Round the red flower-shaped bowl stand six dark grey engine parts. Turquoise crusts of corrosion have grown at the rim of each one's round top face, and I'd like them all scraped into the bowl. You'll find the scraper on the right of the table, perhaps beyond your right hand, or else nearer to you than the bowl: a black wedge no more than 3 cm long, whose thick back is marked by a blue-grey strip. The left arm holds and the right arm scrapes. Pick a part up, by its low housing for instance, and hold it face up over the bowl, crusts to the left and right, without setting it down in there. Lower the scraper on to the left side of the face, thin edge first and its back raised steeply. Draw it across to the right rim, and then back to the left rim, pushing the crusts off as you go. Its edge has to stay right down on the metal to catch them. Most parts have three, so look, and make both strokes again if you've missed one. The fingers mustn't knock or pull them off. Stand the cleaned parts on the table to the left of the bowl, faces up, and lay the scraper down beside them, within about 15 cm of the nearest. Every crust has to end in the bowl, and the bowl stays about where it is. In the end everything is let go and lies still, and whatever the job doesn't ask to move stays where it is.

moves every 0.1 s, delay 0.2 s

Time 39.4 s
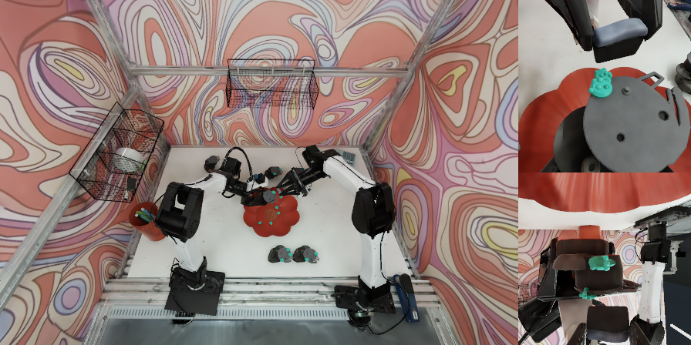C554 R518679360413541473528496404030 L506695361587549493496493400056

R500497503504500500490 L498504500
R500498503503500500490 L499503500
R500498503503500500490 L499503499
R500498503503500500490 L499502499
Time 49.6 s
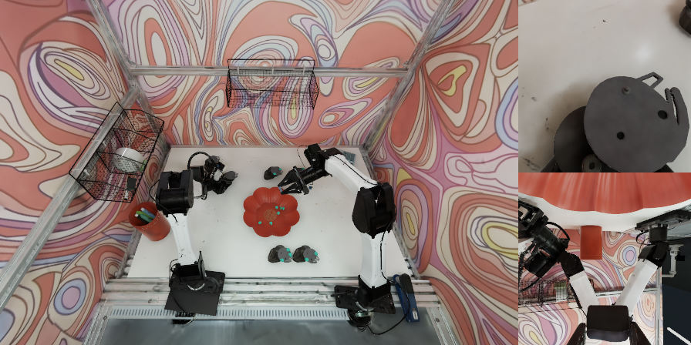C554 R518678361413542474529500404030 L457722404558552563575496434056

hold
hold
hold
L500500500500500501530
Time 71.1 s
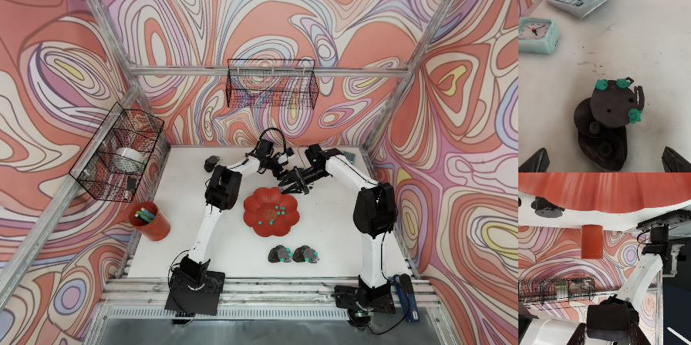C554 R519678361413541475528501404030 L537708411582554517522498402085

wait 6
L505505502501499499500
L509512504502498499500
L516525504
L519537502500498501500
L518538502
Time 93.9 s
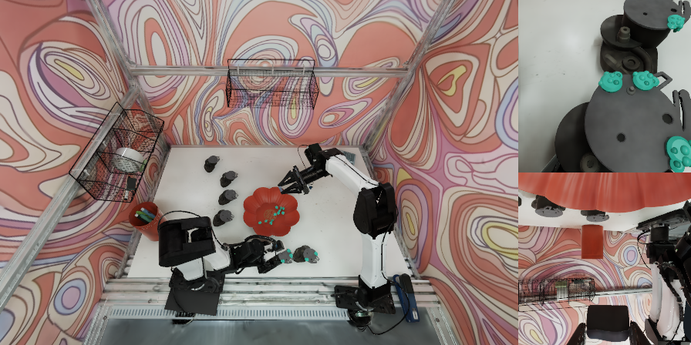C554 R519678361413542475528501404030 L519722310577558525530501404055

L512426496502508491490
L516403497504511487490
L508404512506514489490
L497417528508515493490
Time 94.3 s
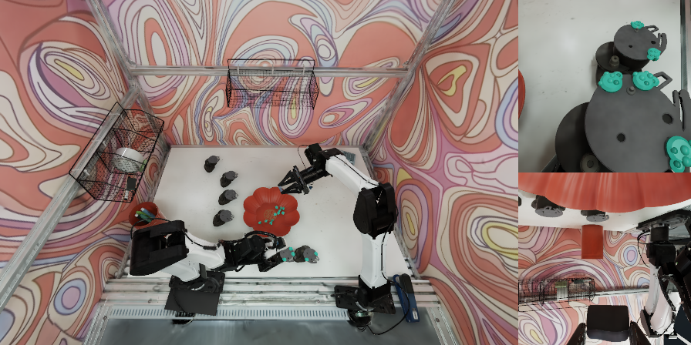C554 R519678361413542475528501404030 L520710309580555522526499403055

L481456547506515499490
L474484554505517503490
L473500554502520503490
L476502552501522501490
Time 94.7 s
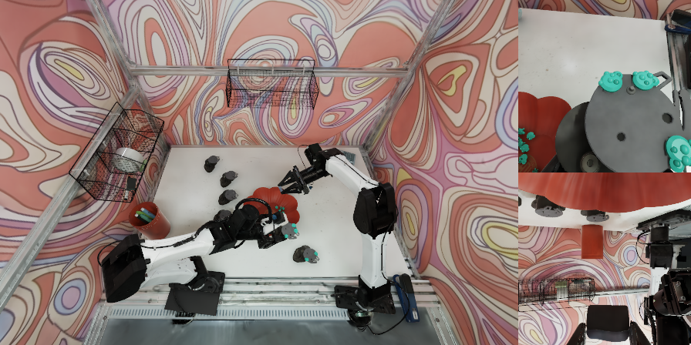C554 R519678361413542475528501404030 L519687325585549520522502402055

L479498551500521498490
L480497553500518496490
L483499545500514496490
L485502536499511497490
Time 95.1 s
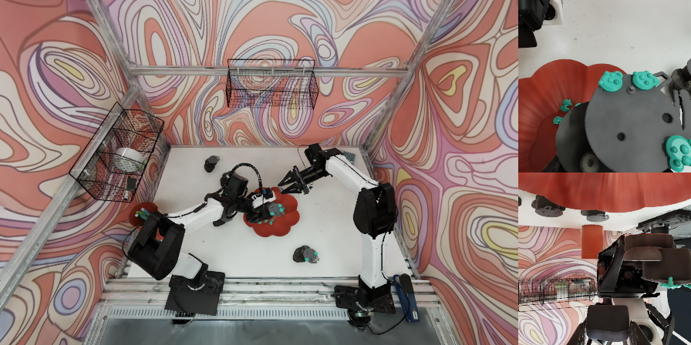C554 R519678361413542475528501404030 L508695348580559510515496401055

L494496514500510496490
L501489500501509494490
L505483492502508492490
L507481493502507492490
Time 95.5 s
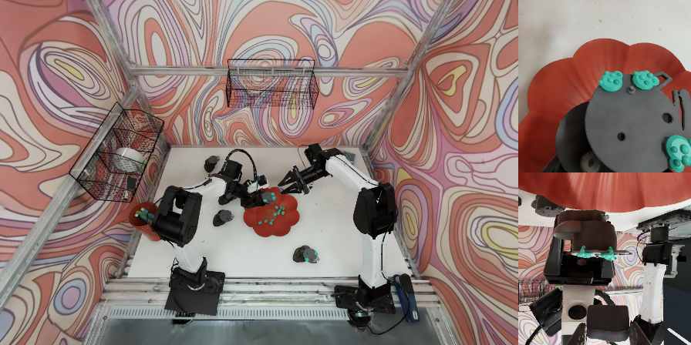C554 R519677361413542475528501404030 L503700363578563505511493401055

L507481495502506492490
L507481496502505492490
L506482497502504492490
L504485498501503494490
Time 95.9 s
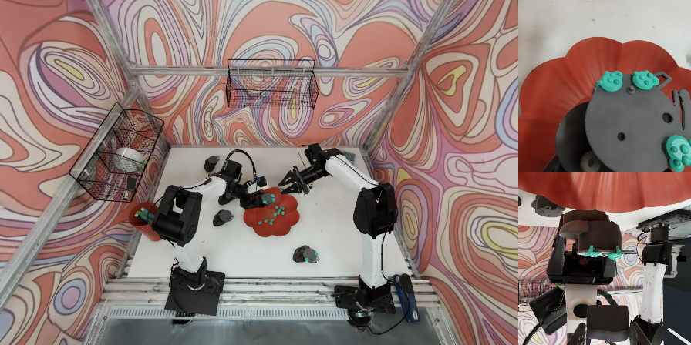C554 R519677361413542475528501404030 L503700361579562502508493401055

L503488499501502496490
L501491500501501497490
L500494500
L499498499
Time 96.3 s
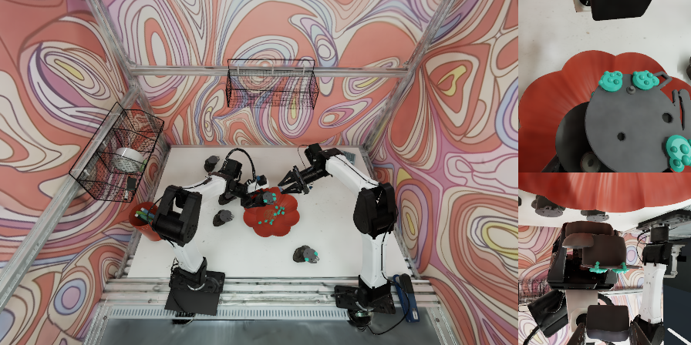C554 R519677361413542475528501404030 L504697361582558499504493400055

hold
hold
L499503499
L499502499
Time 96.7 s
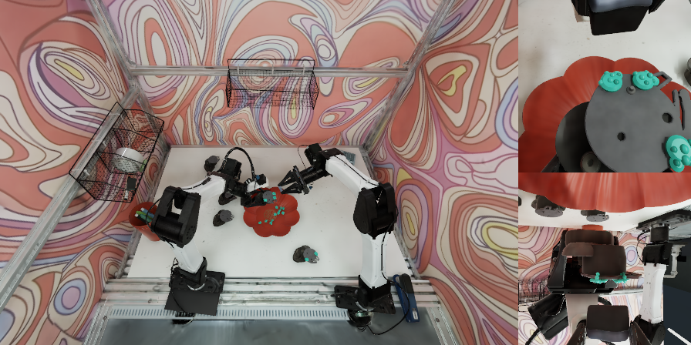C554 R519677361413542475528501404030 L504695361583556500504494400055

L499502499
L499502499
L499502499
L499502499
L499502499
R493496497500498501490 L499502499
R486491495500497502490 L499502499
R475492491501494502490 L499503499
R467498487500493502490 L500503499
R469511489499494501490 L500502500
R475523493498495500490
R486532500498498499490
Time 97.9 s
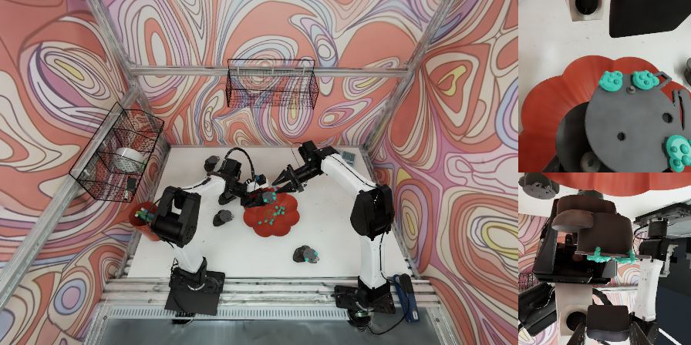C554 R512673358413541472533506406030 L504696360583556500504494400055

R493536503497499499490
R499537502496501498490
R502538501496501498490
R510530504496502498490
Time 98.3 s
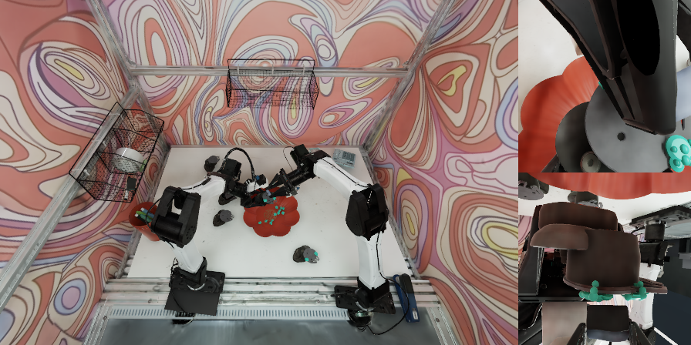C554 R506678356414540468537505407030 L504696360583556499504493400055

R517521508498504499490
R524520510497505497490 L501499501
R530520512498506496490 L501499501
R534514511498507494490 L502498500
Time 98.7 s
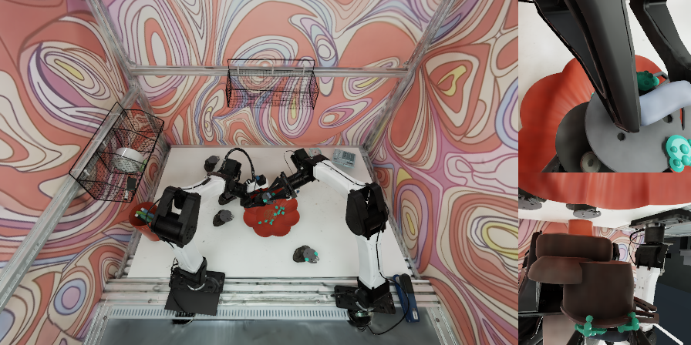C554 R508682356413537468536504407030 L504696360582558500504493400055

R535511507496507493490 L502498500
R530492508499506492490 L501498499
R520474507502504494490 L501498499
R496470497505499496490
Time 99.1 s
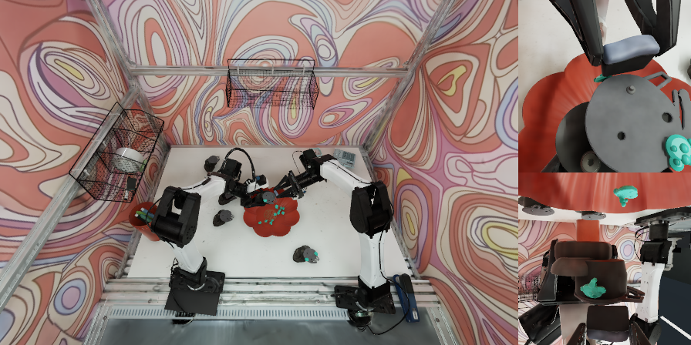C554 R516683360411535472530500405030 L504696361582558500505494400055

R479475487506494498490
R475496481503493497490
R476512481501494497490
R485524490500497496490
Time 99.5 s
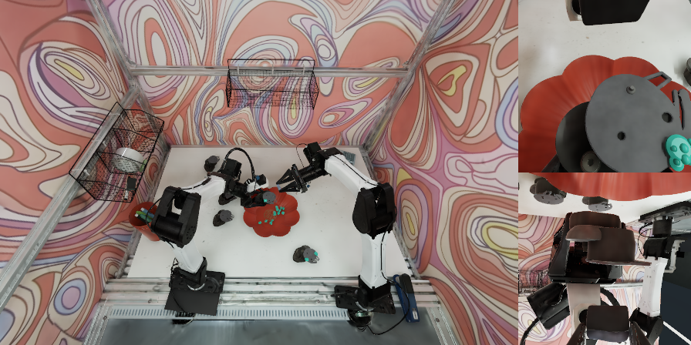C554 R517675361411537474529504404030 L504696360583556499504493400055

R492531497500499496490
R494533499500500496490
R493539498499499496490
R486534494498498495490
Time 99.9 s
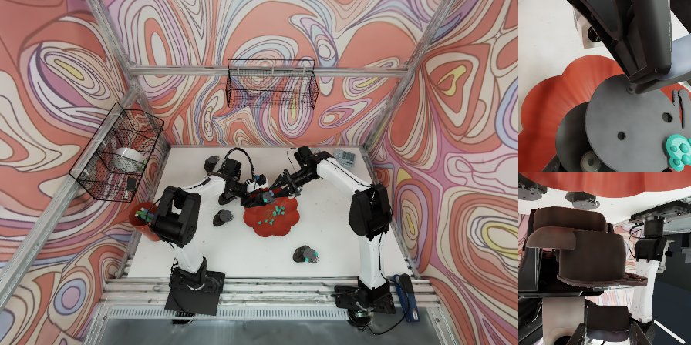C554 R509677355413537468536504407030 L504696360583556500504493400055

R480526493499496495490
R478520491499496495490
R477518491499496495490
R488508487498497495490
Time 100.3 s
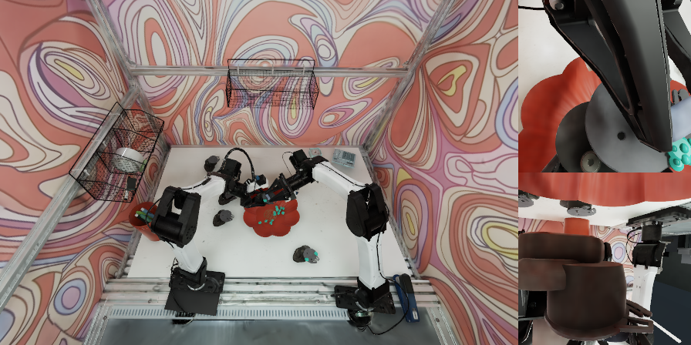C554 R505682353414537465539503408030 L504696360582557500504494400055

R501498484498499495490 L502499501
R510487490499501495490
R511477492500502496490
R513475497502502498490
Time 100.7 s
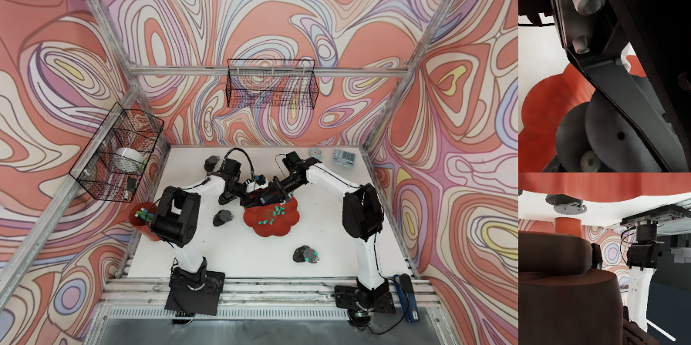C554 R501682349416538461542502409030 L504696361582557500504494400055

R513474503504502500490
R528489522503507499490
R544504540502512499490
R546511541501512498490
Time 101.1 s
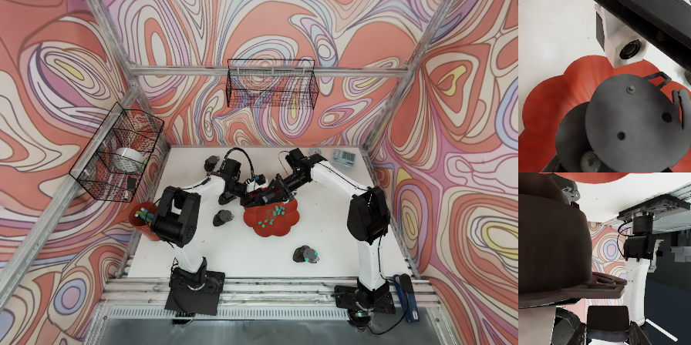C554 R503675347416538462542501409030 L504696361583556500504494400055

R538513532501509498490
R519513514500504498490
R504513503
R500513500
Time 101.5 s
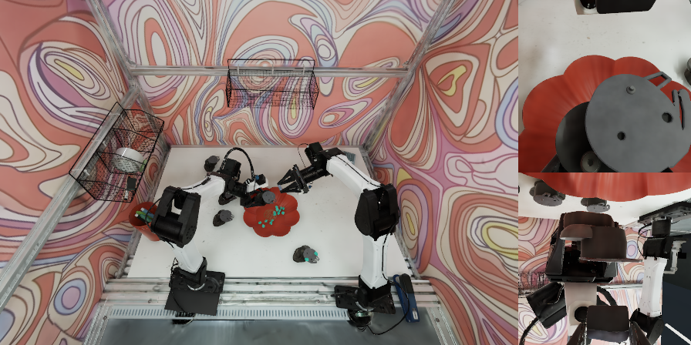C554 R518674360411539476528503404030 L504696361583556500504494400055

R500513500
R500513500
R500513500
R501513500
R501511500
R501508500
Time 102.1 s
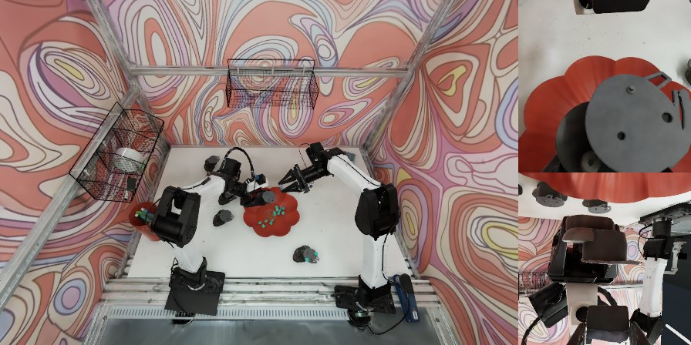C554 R519675361411539476528503404030 L504696361583556500504494400055

R501504500
R501502500
hold
hold
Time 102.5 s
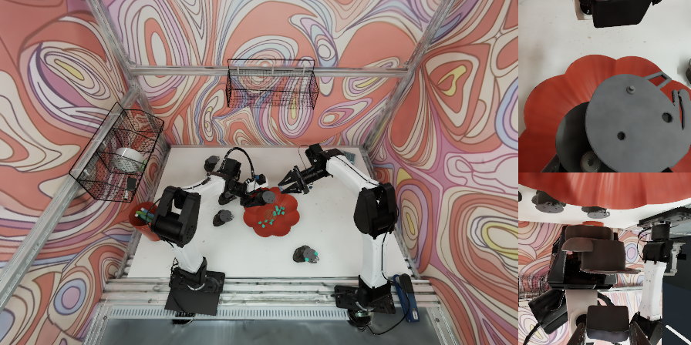C554 R519677361412540475528502404030 L504696361583556500504494400055

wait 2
L487501508501494500490
L475502517501489500490
L455503528502479500490
L439505535503471501490
L433505535503465501490
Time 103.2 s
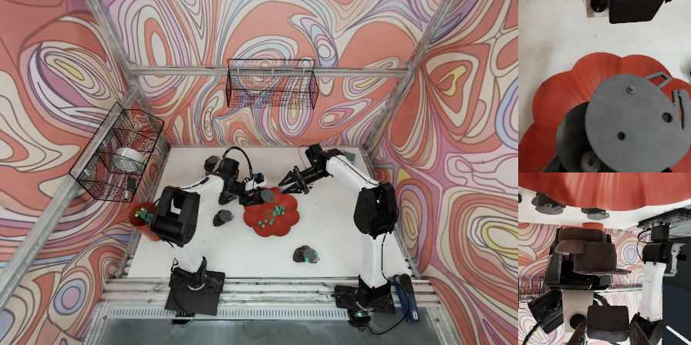C554 R519677361412540475528502404030 L502696363582556502507494400055

L435500535506463501490
L438494536508461501490
L438493537509459501490
L436491538509458501490
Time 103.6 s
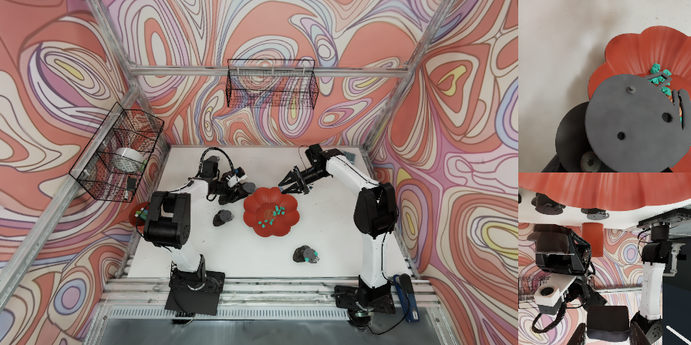C554 R519677361412540475528502404030 L480700375574559532544493410055

L434490539510456501490
L432488539511455501490
L431486538512455502490
L428486538514456502490
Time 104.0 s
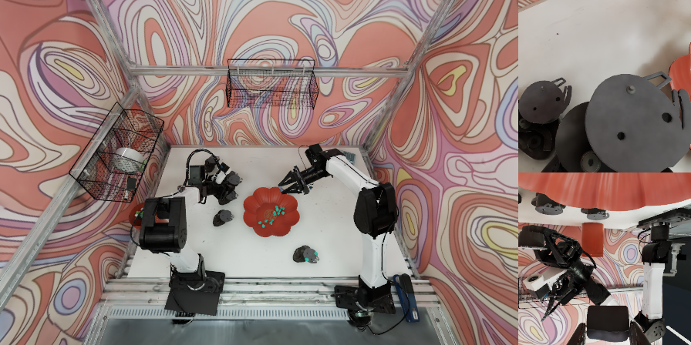C554 R519677361412540475528502404030 L463702384555560558575495434055

L426487539514456502490
L426501536513458502490
L428513533511461502490
L442519525510469503490
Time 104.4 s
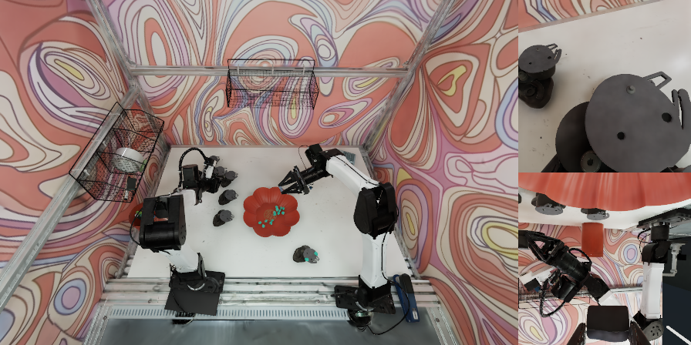C554 R519677361412540475528502404030 L445703394527557578595499468055

L454518520510475503490
L468506516511483504490
L476499514512488504490
L482498510511492504490
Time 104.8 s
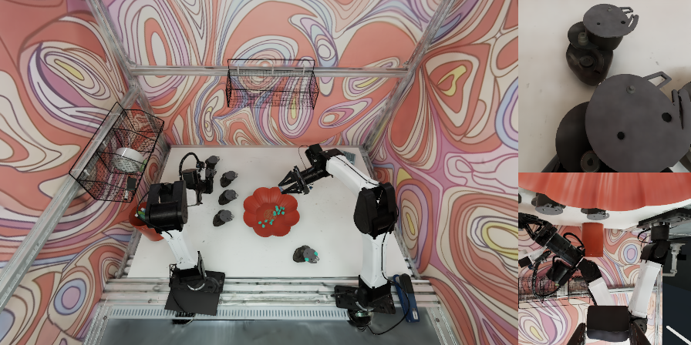C554 R519677361412540475528502404030 L432717399507560580600498493055

L486501506509494503490
L491504501505496501490
L495504497503498500490
L495501496503498500490
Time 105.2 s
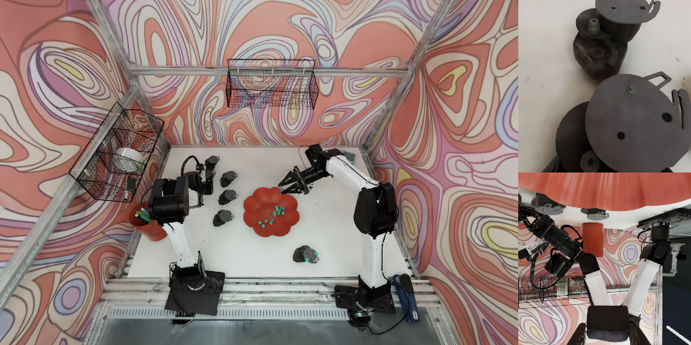C554 R519677361412540475528502404030 L431722401504559581600498496055

L495501496502498500490
L494501496502498500490
L494501496502498501490
L494501496502497501490
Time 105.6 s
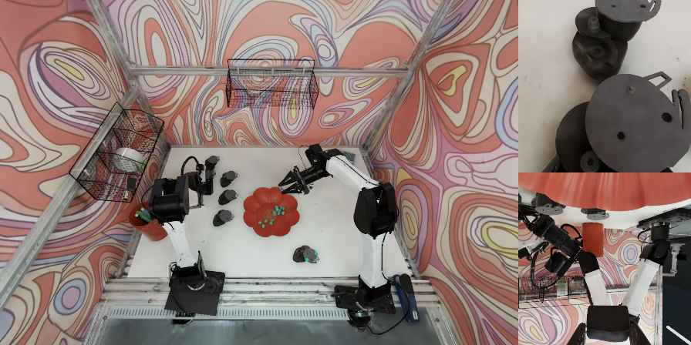C554 R519677361412540475528502404030 L431722401505558581600498496055

L494501496502497501490
L494501496502497501490
L494501497501497501490
L495501499
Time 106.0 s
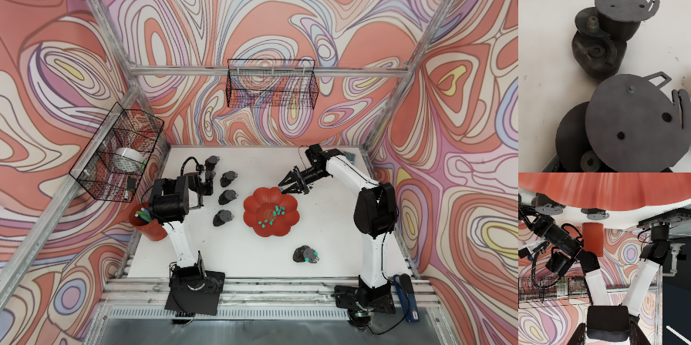C554 R519677361412540475528502404030 L431722401505558582600497496055

L495501499
L496501499
L496501499
L497501500
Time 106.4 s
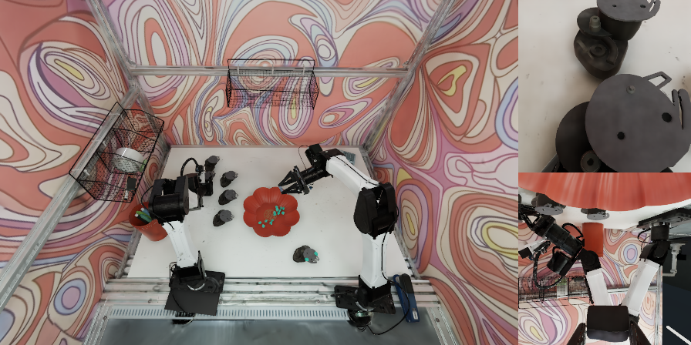C554 R519677361412540475528502404030 L430722400505557582600497496055

L497501500
hold
hold
hold
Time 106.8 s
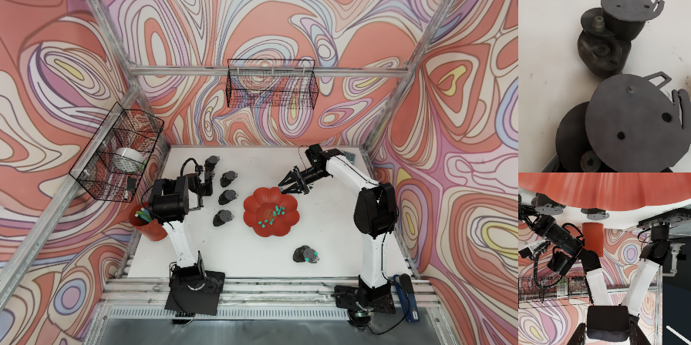C554 R519677361412540475528502404030 L430722400504557582600498497055

hold
hold
L500500500500500500531
L500500500500500500531
L503495488496501499527
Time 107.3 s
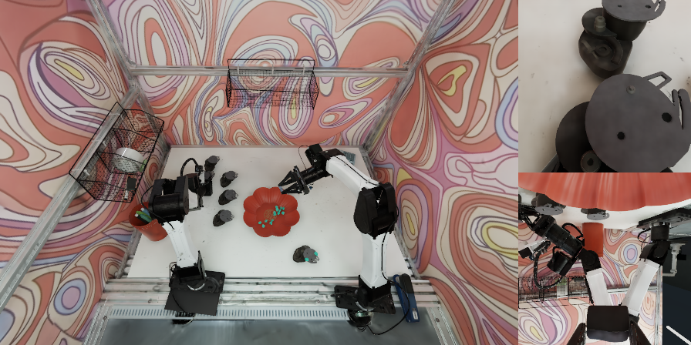C554 R519677361412540475528502404030 L430722400503557582600498498057

L509492475492503498500
L510467468493506498500
L510444468496508498500
L521438468498512499500
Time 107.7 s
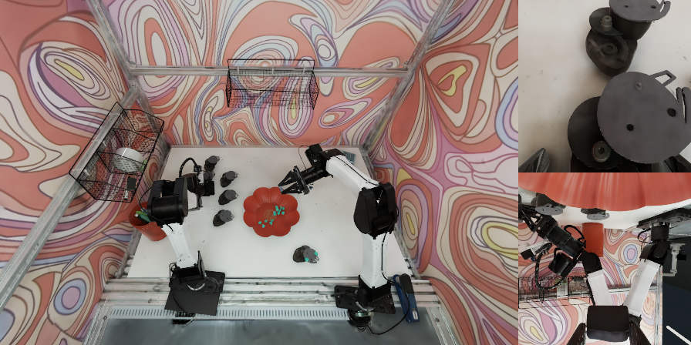C554 R519677361412540475528502404030 L428719398501558582600498500085

L536447464498517499500
L556473456494522498500
L568493449492525498500
L577510443490527498500
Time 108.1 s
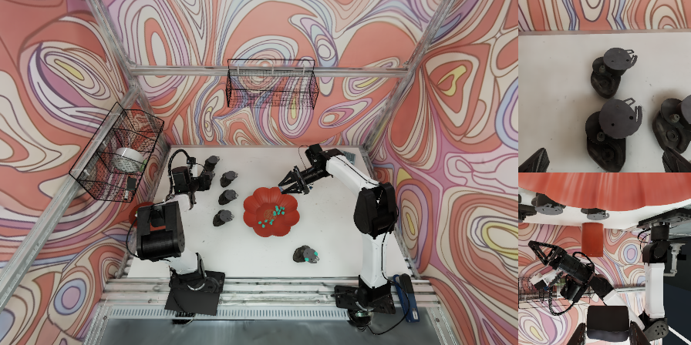C554 R519677361412540475528502404030 L430695391505551586600500495085

L576515441491528499500
L572513443493528499500
L570511445495528499500
L568510446495529500500
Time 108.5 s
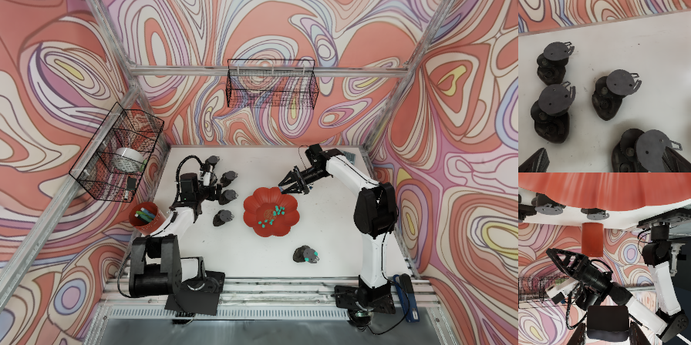C554 R519677361412540475528502404030 L450692377524553581596500472085

L567510446495529500500
L565510446496529500500
L564510446496528500500
L563510446496528501500
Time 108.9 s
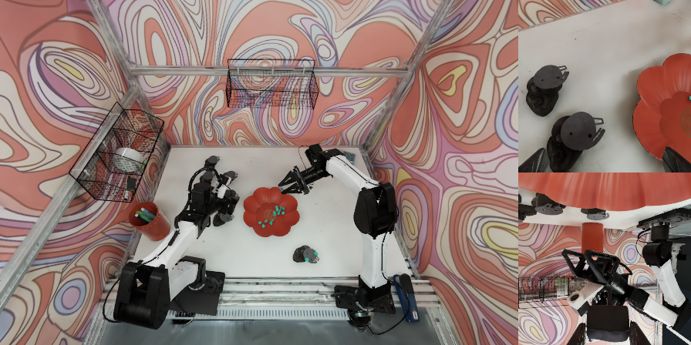C554 R519677361412540475528502404030 L470691362545552573585500448085

L561508447497527501500
L559508448497525501500
L557508449498523501500
L557506451499522500500
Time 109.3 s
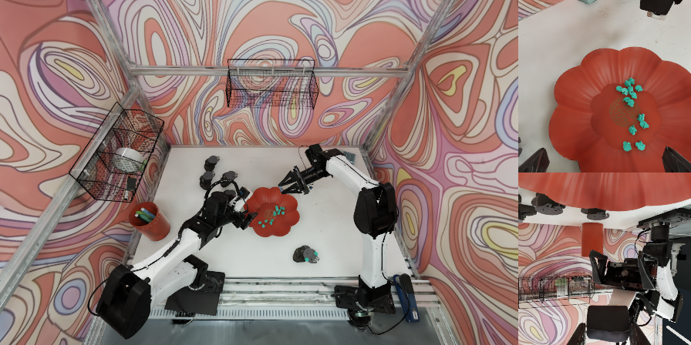C554 R519677361412540475528502404030 L491691346565552556565501424085

L558504453500521499500
L560502455501520498500
L562498456502519496500
L563501458502518495500
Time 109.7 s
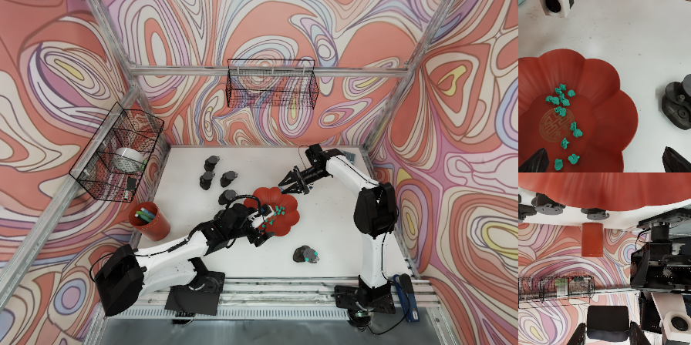C554 R519678361412540475528502404030 L510694329576554536542500409085

L563504459502517493500
L549516466501513496500
L535524473500510498500
L521511485501506497500
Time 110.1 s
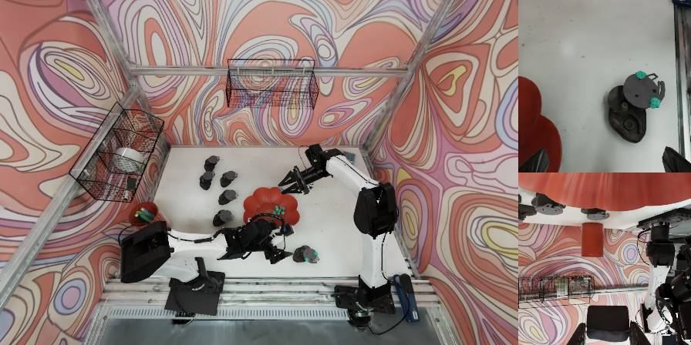C554 R519678361412540475528502404030 L527702314580557519523500403085

L514498492501504495500
L509489494501503494500
L506491493500503496500
L504495492500503498500
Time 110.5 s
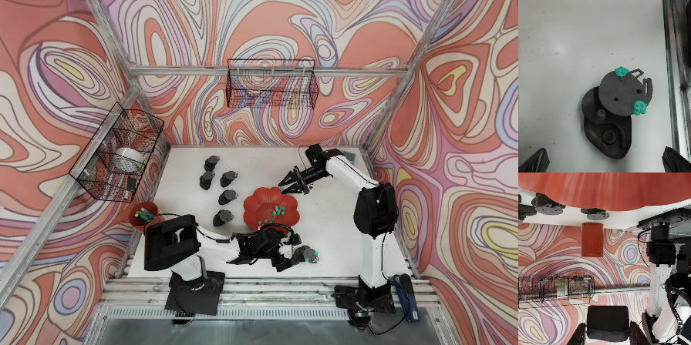C554 R519678361412540475528502404030 L533708310581557515518500402085

L502497492500503499500
L502498493
L501498495
L500498497
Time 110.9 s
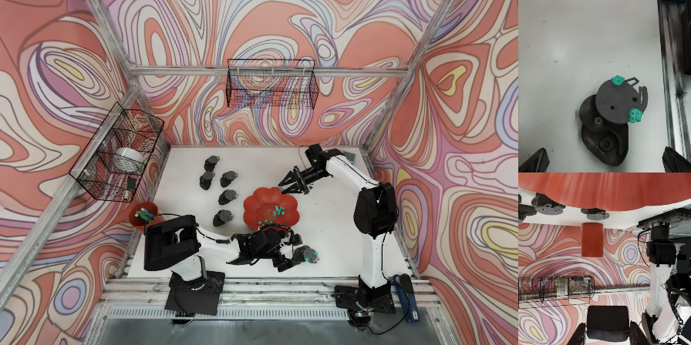C554 R519678361412540475528502404030 L534707310582555515517500402085

L500498498
hold
hold
hold
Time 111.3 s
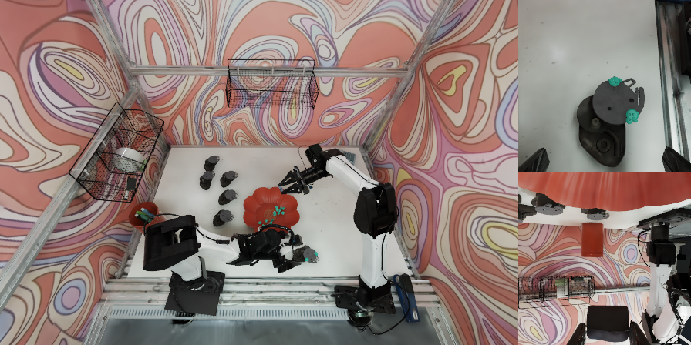C554 R519678361412540475528502404030 L534706309583554514517500401085

hold
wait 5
L508510502500499499500
L516518504500498497500
L520529505500498499500
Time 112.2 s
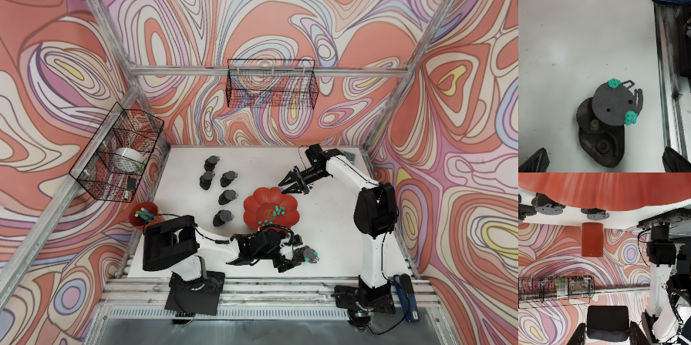C554 R519678361412540475528502404030 L534706309583554514517500401085

L521531506
L522517508501497496500
L521507509502497494500
L518501509502497494500
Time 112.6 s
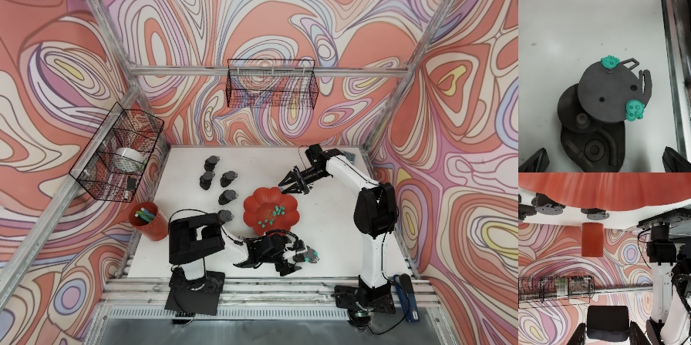C554 R519678361412540475528502404030 L537718308580558512515499401085

L515502509502497495500
L512507507501497497500
L510509507501497499500
L508507506
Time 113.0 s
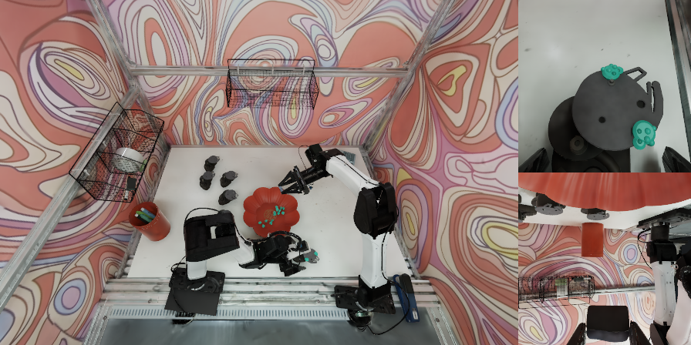C554 R519678361412540475528502404030 L542721309582556513516499401085

L506503506501497499500
L504501506501497498500
L503502505
L503502505
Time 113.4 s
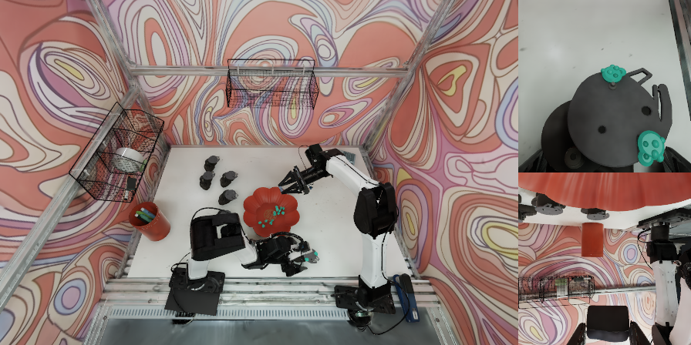C554 R519678361412540475528502404030 L543722309582556513516500401085

L502503505
L502503504
L502500503
L501500502
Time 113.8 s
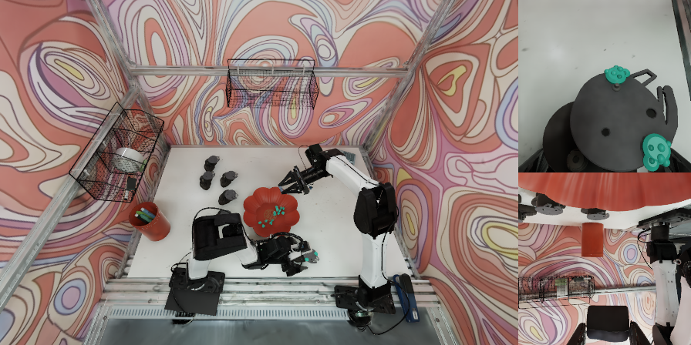C554 R519678361412540475528502404030 L543723309582555514517500401085

hold
hold
hold
L500501500500501501460
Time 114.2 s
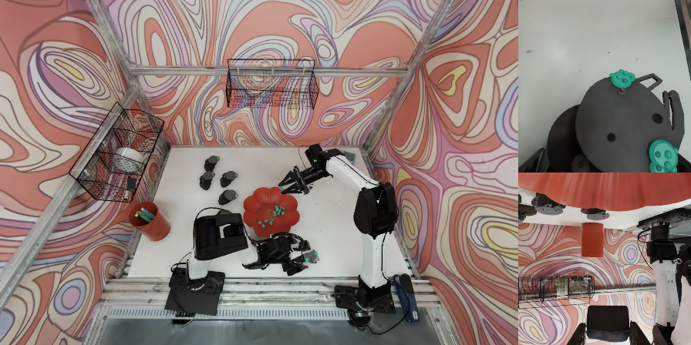C554 R519678361412540475528502404030 L544722310583554516518500402085

L501502501500501501460
L501502501500501501460
L501501500499501501460
L500501499499501501460
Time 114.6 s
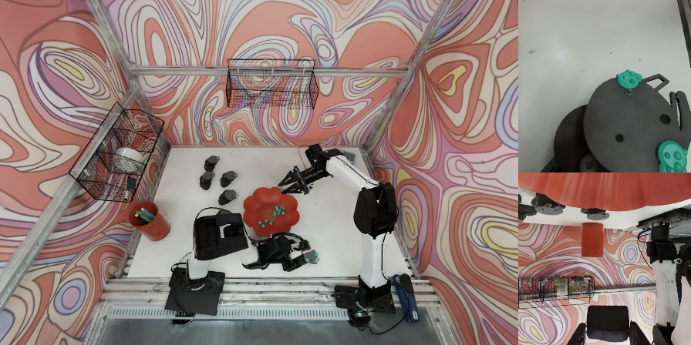C554 R519678361412540475528502404030 L544722311582554516519501402057

L500501499499501501460
L506472499501502496490
L512442500502503491490
L507415500502505490490
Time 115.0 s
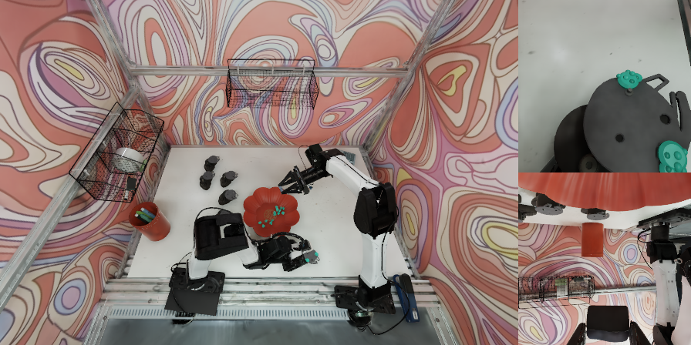C554 R519678361412540475528502404030 L544722311582554516519501402057

L505391501503507486490
L490389508504510486490
L473402513505511490490
L450437520505513496490
